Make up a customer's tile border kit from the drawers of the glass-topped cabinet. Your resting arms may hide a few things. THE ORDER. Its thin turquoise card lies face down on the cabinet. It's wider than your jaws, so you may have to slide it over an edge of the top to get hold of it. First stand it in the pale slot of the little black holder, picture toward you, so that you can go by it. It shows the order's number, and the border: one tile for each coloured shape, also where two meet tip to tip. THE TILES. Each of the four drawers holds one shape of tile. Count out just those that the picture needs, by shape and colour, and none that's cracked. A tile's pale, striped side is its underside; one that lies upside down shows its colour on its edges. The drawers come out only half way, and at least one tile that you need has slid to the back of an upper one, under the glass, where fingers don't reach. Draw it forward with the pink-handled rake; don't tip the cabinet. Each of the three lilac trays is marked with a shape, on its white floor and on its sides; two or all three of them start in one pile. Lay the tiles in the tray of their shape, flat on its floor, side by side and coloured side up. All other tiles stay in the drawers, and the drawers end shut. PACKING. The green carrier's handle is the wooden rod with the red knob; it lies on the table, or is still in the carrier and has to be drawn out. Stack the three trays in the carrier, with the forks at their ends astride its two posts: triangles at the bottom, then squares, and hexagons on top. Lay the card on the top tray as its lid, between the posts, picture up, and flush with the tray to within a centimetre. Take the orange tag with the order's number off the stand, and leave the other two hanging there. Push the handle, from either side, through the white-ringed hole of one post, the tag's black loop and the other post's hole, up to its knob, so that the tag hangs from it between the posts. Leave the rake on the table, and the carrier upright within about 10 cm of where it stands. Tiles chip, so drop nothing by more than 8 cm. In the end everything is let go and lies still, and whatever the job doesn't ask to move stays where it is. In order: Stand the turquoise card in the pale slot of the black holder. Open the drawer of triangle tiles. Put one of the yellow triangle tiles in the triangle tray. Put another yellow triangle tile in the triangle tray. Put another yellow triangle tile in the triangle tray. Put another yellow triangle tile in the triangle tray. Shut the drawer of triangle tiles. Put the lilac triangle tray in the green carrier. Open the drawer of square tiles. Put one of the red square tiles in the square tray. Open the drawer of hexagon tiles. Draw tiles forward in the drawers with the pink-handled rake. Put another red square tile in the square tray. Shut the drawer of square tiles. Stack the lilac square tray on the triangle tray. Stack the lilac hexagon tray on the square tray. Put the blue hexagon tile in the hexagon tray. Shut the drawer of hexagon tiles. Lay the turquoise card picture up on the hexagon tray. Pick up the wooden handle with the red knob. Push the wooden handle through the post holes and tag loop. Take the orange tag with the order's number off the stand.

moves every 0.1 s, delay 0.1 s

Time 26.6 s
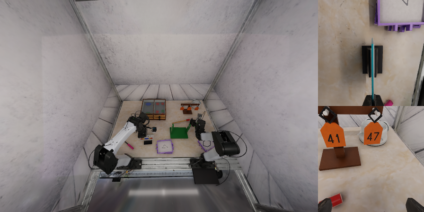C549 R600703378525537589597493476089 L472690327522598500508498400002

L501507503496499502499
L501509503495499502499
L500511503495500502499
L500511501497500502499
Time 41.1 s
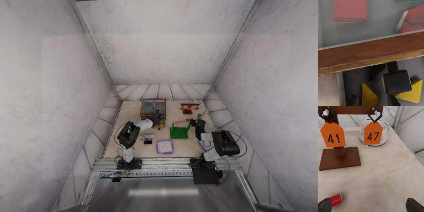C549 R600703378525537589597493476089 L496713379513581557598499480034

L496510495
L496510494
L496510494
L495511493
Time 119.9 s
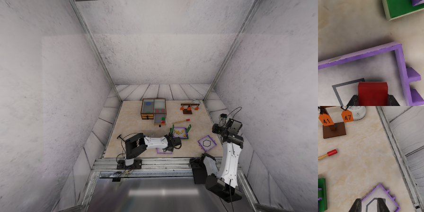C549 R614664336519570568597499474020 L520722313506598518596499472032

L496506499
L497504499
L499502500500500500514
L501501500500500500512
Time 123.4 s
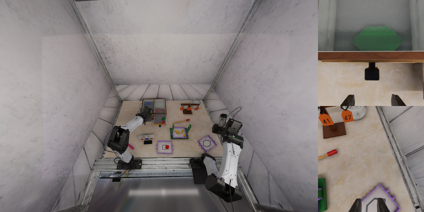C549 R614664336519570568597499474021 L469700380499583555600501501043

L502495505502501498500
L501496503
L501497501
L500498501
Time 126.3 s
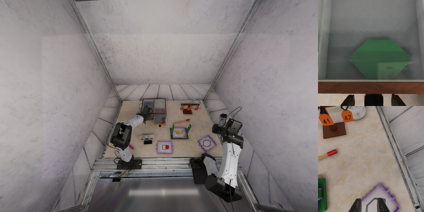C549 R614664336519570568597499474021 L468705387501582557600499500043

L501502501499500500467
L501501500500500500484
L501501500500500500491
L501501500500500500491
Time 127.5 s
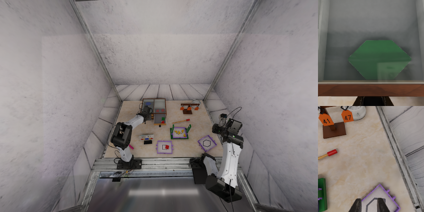C549 R614664336519570568597499474021 L468706386501583556600499500020

L497502438485499500490
L497502434483499501490
L497503433483499501490
L497503435483500501490
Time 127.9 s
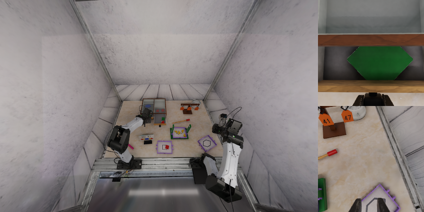C549 R614664336519570568597499474021 L468706374500587549600500501021

L497503436484500500490
L497503445486500500490
L497503452487500500490
L497503462489500500490
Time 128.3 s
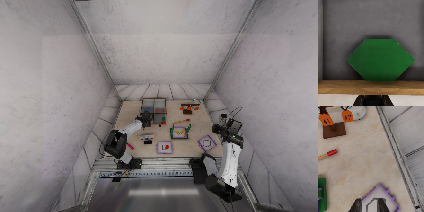C549 R614664336519570568597499474021 L468706364500590543600500501020

L497503469491500500490
L497503473492500500490
L497502474492500500490
L497502475492500500490
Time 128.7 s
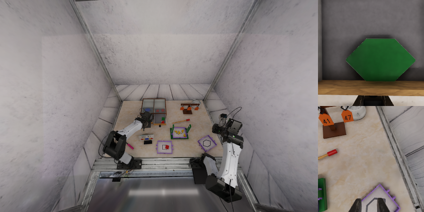C549 R614664336519570568597499474021 L468706362500591542600500501020

L497502475493500500490
L497502478493500500490
L497502483494500500490
L497502490496500500490
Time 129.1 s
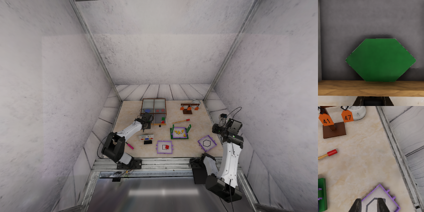C549 R614664336519570568597499474021 L468706358500592538600499501021

L498502493497500501490
L498502493497500500490
L497502493497500501490
L498502493497500501519
L498502493497500500519
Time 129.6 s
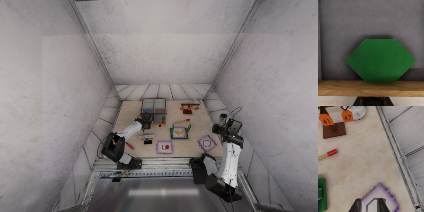C549 R614664336519570568597499474021 L468706357501593537600499501025

L497502495498500501513
L498500505
L499500510504499501500
L499499510504499501500
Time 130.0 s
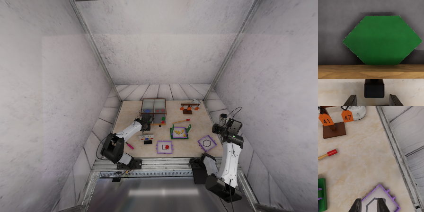C549 R614664336519570568597499474021 L468706353501595531600499500038

L499492508504499501500
L499485505503499501500
L499475502
L499466500
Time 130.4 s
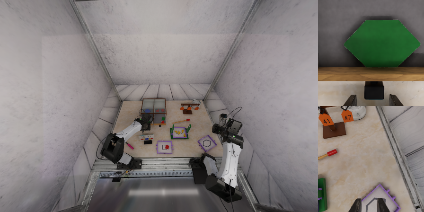C549 R614664336519570568597499474021 L468705353500595532600499501038

L488465495499493500500
L477471488493487501500
L461484482485479502500
L449495477479472503500
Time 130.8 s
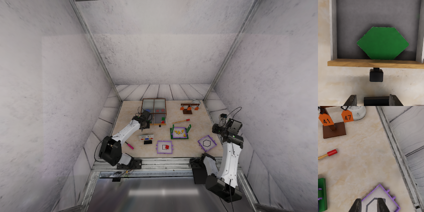C549 R614664336519570568597499474021 L464696353498595530599498510038

L444507472477468502500
L444517468476466501500
L446523462479466499500
L447526457483466498500
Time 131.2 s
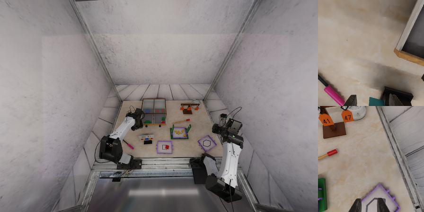C549 R614664336519570568597499474021 L442700345490599507587506549038

L454528447490468497500
L461524443498470496500
L474520446508474498500
L483520452514478501500
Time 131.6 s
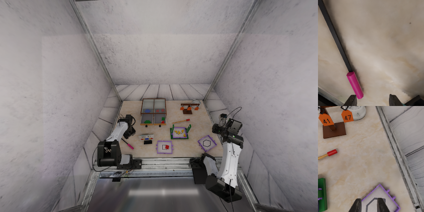C549 R614664336519570568597499474021 L430708327491600499569507572038

L492517467513484502500
L494513479510488503500
L494506495506492503500
L495503499502495502500
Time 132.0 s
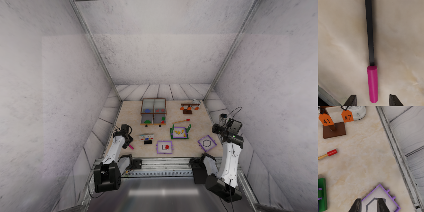C549 R614664336519570568597499474021 L429713317489599510560499580038

L495501501500497502500
L496500500
L496500499
L496501499
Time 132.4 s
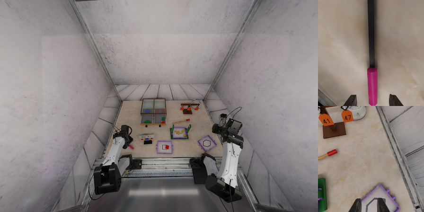C549 R614664336519570568597499474021 L428713317488599511559498581038

L496500499
L497500499
hold
hold
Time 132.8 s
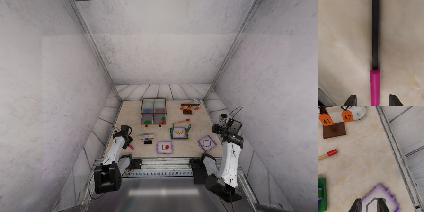C549 R614664336519570568597499474021 L427713317487599509557500582038

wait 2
L501505501
L502511502
L502520502
L502526502
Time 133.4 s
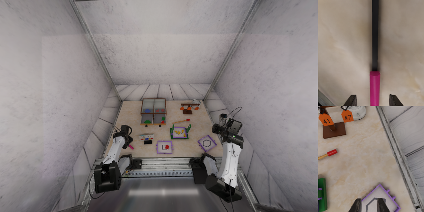C549 R614664336519570568597499474021 L427716317487599509557501582038

L502525503
L501521506
L501514507504500500500
L501510506503500500500
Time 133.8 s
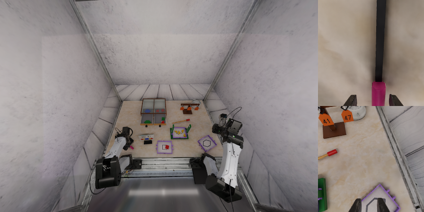C549 R614664336519570568597499474021 L427723316487599507557501582038

L501506505
L501504503
L501504501
L502503499
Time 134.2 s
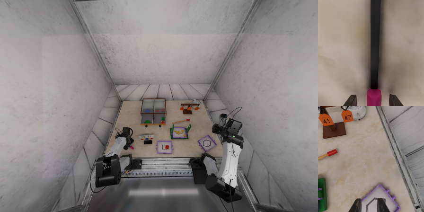C549 R614664336519570568597499474021 L427723318487599510557500582038

L502503498
L502503498
L502503498500500500470
L501501499500501500470
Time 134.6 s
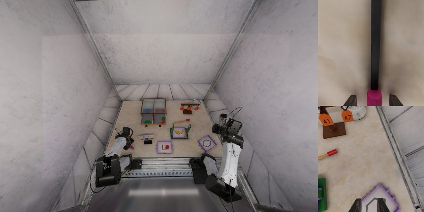C549 R614664336519570568597499474021 L427724318487599509556500583022

L501501500500501500485
L501500500500500500493
L501500500500500500493
L501500500500500500493
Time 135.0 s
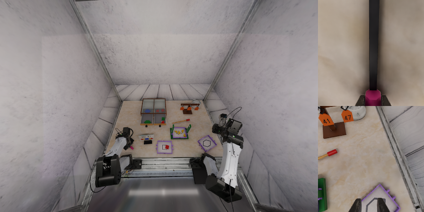C549 R614664336519570568597499474021 L427724318486599509557500582016

hold
hold
L500493500
L500486500
L501476502499501499490
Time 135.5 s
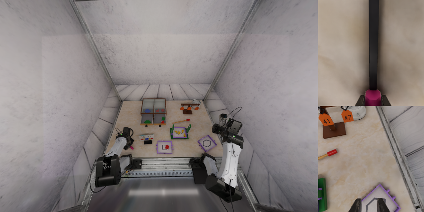C549 R614664336519570568597499474021 L428723317486599508557501582016

L501467506499501499490
L502465509497502498490
L503468508494503498490
L505470508490505497490
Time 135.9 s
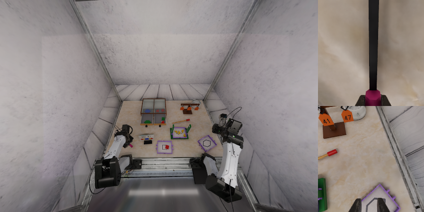C549 R614664336519570568597499474021 L427714321486599509557501582016

L507470509488507496490
L511461513486510495490
L515453515484513494490
L525446516485517494490
